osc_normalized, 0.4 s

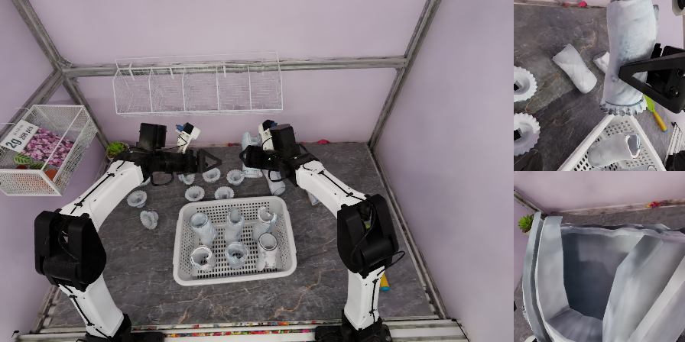R 492 -42 219, 60 60 -53, 32 -78 -54, 59. L 441 81 246, 31 -83 -46, -49 -56 67, 88. Camera -116 -50 876, 64 -1 -77, -3 -100 -1

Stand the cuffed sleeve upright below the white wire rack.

[0.005, 0.122, 0.008, 0.011, -0.302, 0.301, 0.56, 0.019, 0.032, 0.022, 0.117, -0.044, -0.107, -0.99]
